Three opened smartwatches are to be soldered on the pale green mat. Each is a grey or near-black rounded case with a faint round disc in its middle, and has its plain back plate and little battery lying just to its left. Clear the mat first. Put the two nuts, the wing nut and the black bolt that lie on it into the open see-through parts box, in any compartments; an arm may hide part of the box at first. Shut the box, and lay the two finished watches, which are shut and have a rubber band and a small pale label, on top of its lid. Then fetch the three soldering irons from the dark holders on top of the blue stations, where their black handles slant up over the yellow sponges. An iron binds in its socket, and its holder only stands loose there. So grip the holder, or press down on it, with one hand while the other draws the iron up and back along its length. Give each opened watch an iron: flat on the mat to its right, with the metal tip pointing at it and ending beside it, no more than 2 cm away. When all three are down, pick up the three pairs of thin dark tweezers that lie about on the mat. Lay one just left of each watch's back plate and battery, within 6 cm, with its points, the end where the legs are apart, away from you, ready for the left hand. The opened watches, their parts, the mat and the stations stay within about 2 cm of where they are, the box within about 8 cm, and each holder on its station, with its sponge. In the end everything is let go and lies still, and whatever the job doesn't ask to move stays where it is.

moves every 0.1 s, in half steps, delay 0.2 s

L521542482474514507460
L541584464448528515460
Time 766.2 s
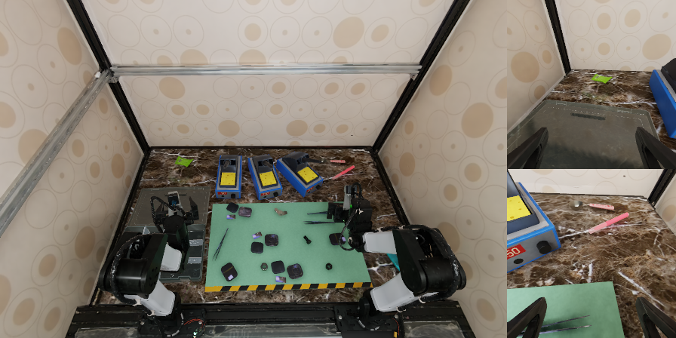C551 R589711379508550586600494494091 L427697371472515595596509527092

L573582435436546523479
L597564417435560527500
L613540408438568528500
L615538404439570533500
L613546403434572535500
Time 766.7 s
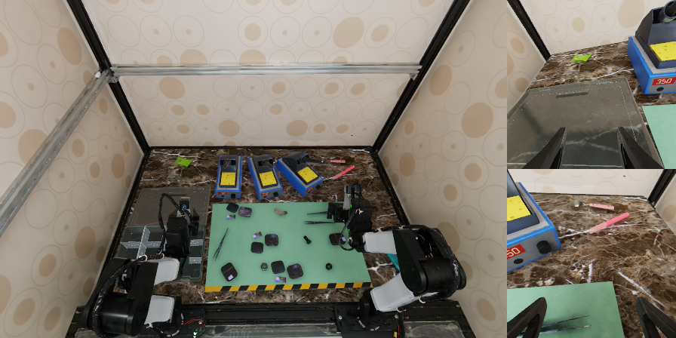C551 R589711379508550586600494494091 L438703364490535593598522502053

L609540406435572538500
L605532407437572538500
L603528406439572539500
L599526405440572542500
L597526404442572542500
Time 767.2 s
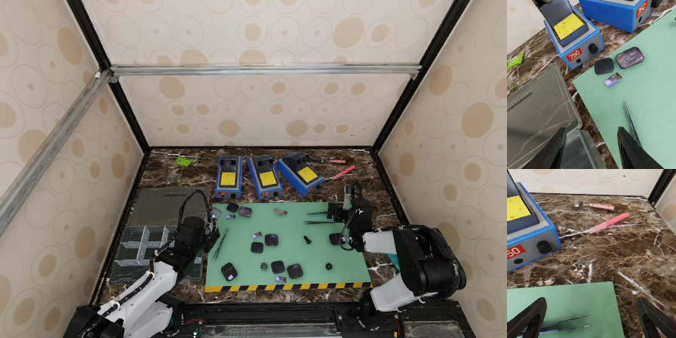C551 R589711379508550586600494494091 L463704349521564574580532449053

L597526399442574542500
L595522399444574541500
L599520400447574540500
L600516403450574537500
L594512413458566533500
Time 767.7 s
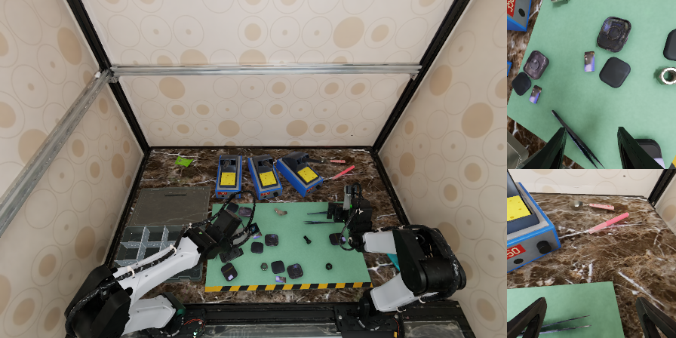C551 R589711379508550586600494494091 L487708333529589534536522410053

L585508425464558527500
L559504443473542520500
L537502458479528516500
L509500471485516512500
L495498479490508509500
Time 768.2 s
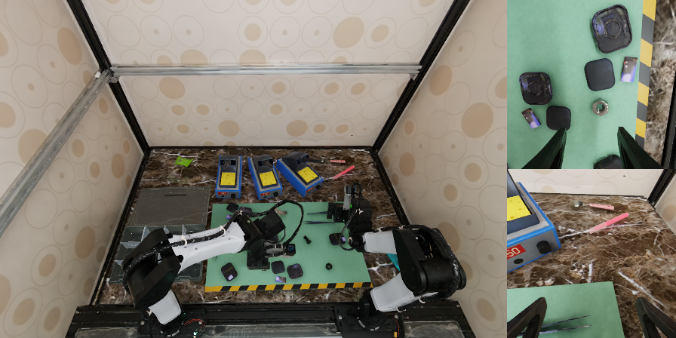C551 R589711379508550586600494494091 L509710321522598504496505400053

L489498483491506507500
L490496486493504506500
L492496486493504506500
L494496487494502504500
L495498490494502504500
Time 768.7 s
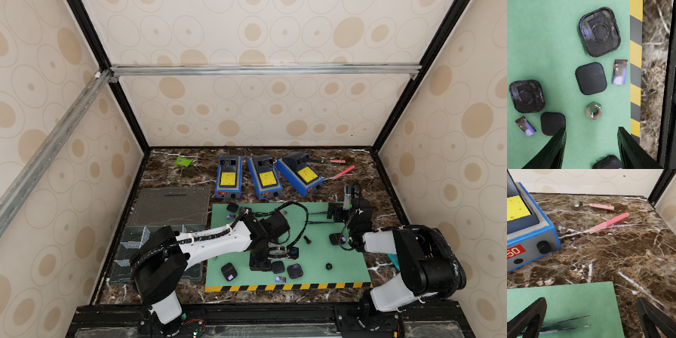C551 R589711379508550586600494494091 L510711320519598501492502400053

L496500492
L498500495
hold
hold
hold
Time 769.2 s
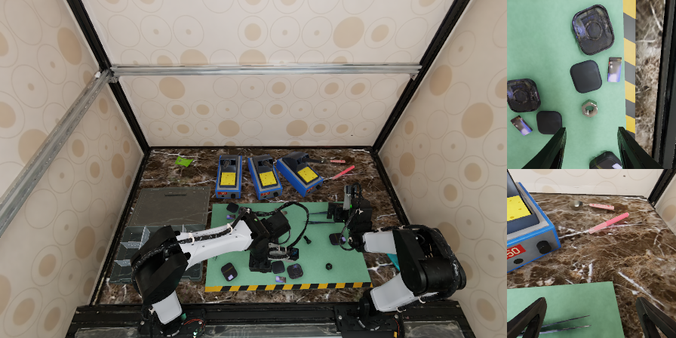C551 R589711379508550586600494494091 L509710318517598498491500400053

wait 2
L497506509503494497500
L494514517506488496500
L491530514503488497500
L492542510503490499500
L495548509502490501500
L497552509502492501500
L495552507501494503500
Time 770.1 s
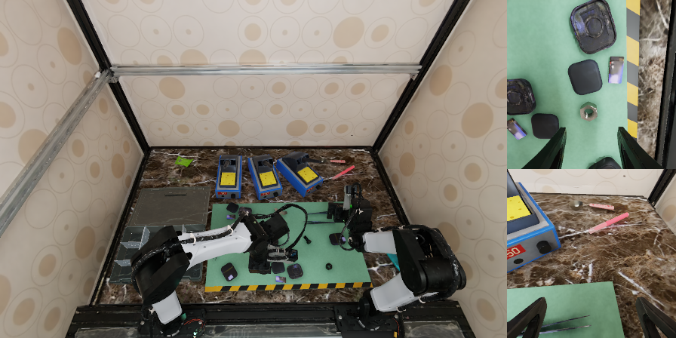C551 R589711379508550586600494494091 L509713318518598498492500400053

L493548506501494503500
L494540504502494501500
L492536504501494503500
L490528503
L492520505
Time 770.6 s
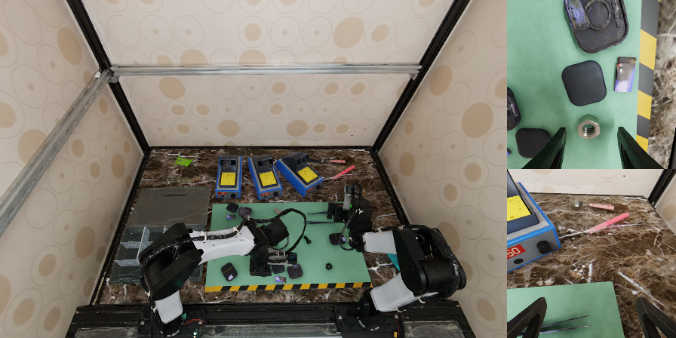C551 R589711379508550586600494494091 L509721318517598498493499400053

L490514503
L489512502
L489512502
L486514503
L489510502
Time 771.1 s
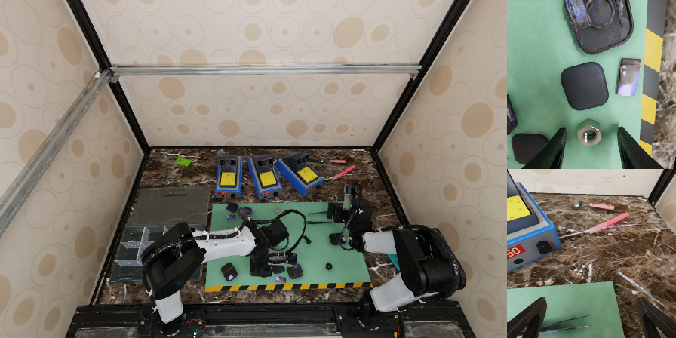C551 R589711379508550586600494494091 L510722318517598498494499400053

L492506504
L496502505
L498500506
L497500503
hold
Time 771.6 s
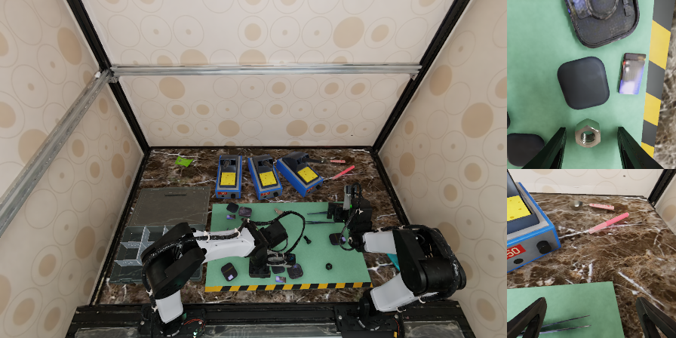C551 R589711379508550586600494494091 L509724318516599498495499400053

hold
hold
hold
L501500498500500500460
L501500498500500500460
L500500500500500500467
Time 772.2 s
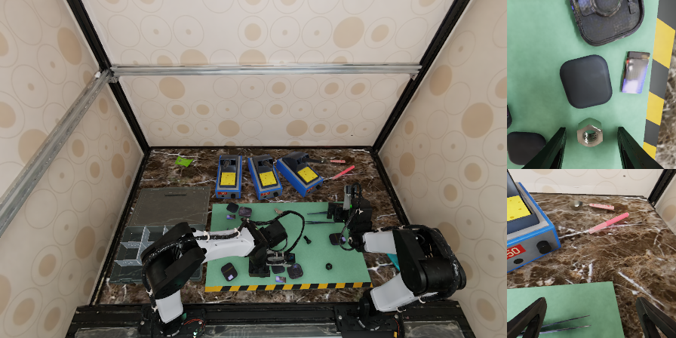C551 R589711379508550586600494494091 L508724319516599499496500400043

L501500498500502500478
L501500498500502500478
L501500498500502500478
L498480499
L494460498
L457434501499484504490
L423410506499468504490
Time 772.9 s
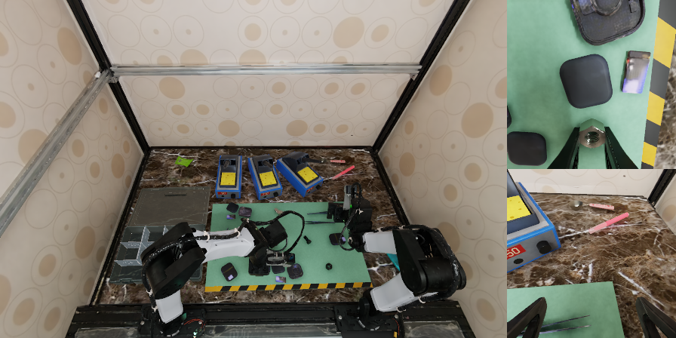C551 R589711379508550586600494494091 L508724319515599499496499400023

L378402512497444508490
L342416506493428512490
L322444498487416517490
L322460496487412519490
L337470502488408515490
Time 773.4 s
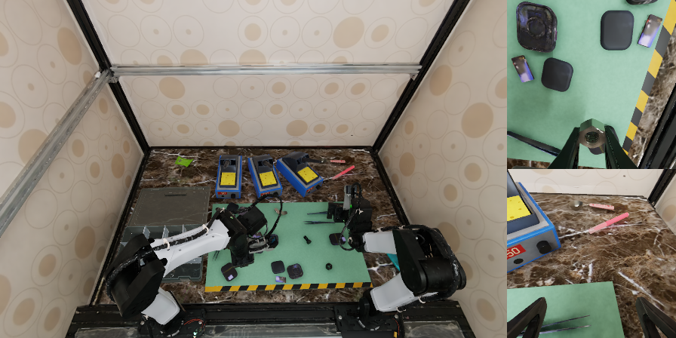C551 R589711379508550586600494494091 L490709322515599503525499403023

L349476504491408512490
L356486504492408510490
L360492504492408510490
L364498503491408507490
L368504504491408507490
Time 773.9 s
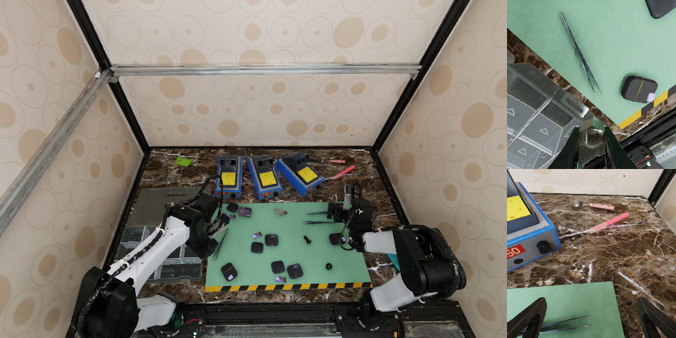C551 R589711379508550586600494494091 L457704326506600505578498438023

L382506501492418505490
L396508500490428505490
L427508496490448503490
L449502500495464502490
L475494504499482502490
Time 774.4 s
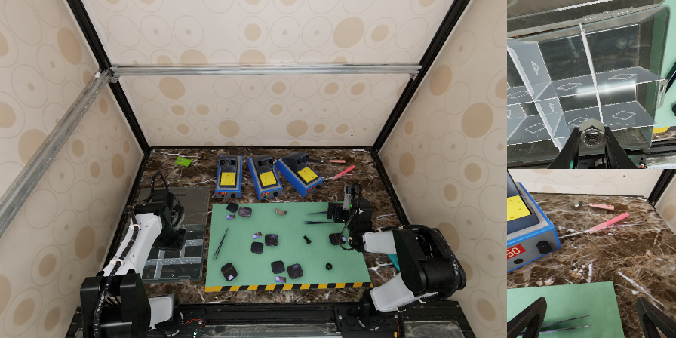C551 R589711379508550586600494494091 L432706328501600501600499492023

L489492507501492503490
L495490509
L495490509
L495490509
L495490509
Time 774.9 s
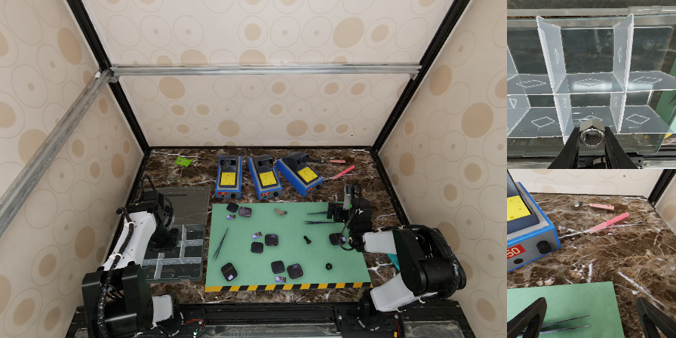C551 R589711379508550586600494494091 L428707327501600499600499503023

L495492507
L497494503
hold
hold
L501500496
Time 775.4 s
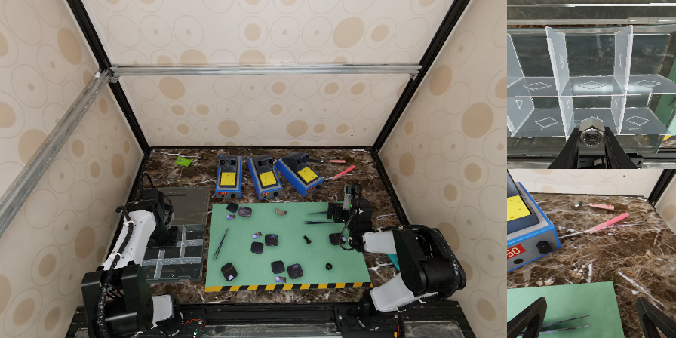C551 R589711379508550586600494494091 L427706329500600501600500503023

L501500496
hold
hold
hold
hold
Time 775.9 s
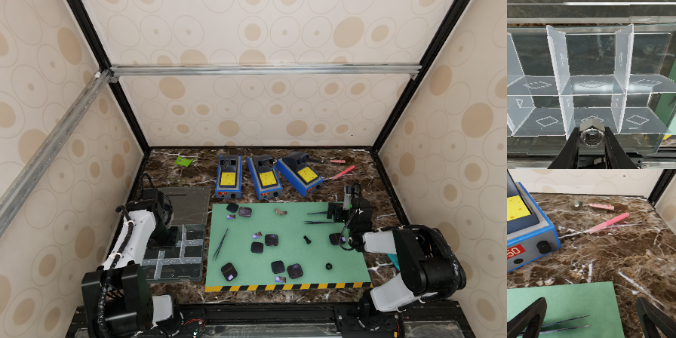C551 R589711379508550586600494494091 L427706328500600500600500503023

hold
L499520519506498500490
L496538539513498500490
L498566529508498501490
L502588507503500499490
L505580491498500499490
L505562491498500499490
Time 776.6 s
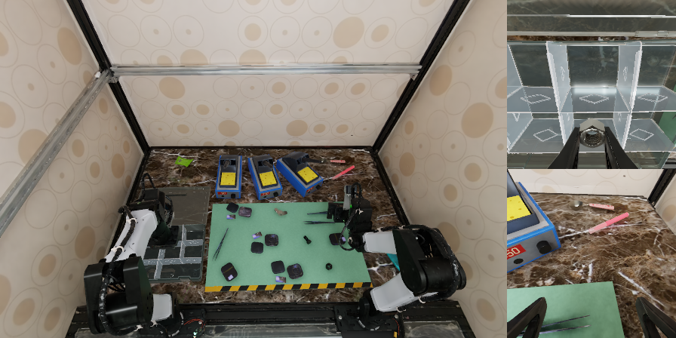C551 R589711379508550586600494494091 L427711331500600501600500505023

L503536503
L500520504
L501514503
L503512499
L503512497
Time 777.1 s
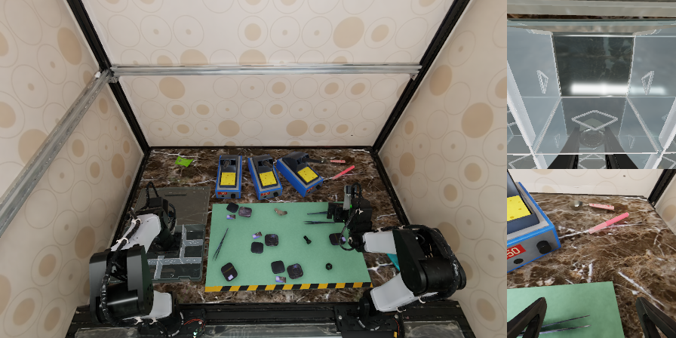C551 R589711379508550586600494494091 L427719330500600499600500505023

L504512495
L504510495
L503506497
hold
hold
